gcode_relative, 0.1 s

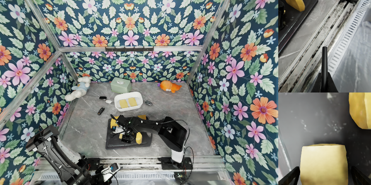R 175 36 35, 4 27 -96, 99 -14 0, 88. L -57 86 91, 33 -57 -76, -86 -50 1, 9. Camera -112 -63 889, 63 0 -78, -1 -100 -1

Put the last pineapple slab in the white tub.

T1 G91 G1 X0.0 Y0.0 Z0.0 A0.0 B0.0 C0.0 S82.3
T2 G91 G1 X0.0 Y0.0 Z0.0 A0.0 B0.0 C0.0 S0.5
